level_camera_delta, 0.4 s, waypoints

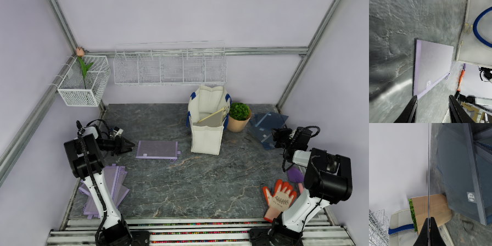R 467 780 588, -16 37 92, 4 93 -37, 4. L -279 847 520, 83 52 21, 51 -85 10, 41. Camera 900, 0 78 63, 100 0 0

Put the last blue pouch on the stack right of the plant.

R500499505501498499496 L498503497496499501501
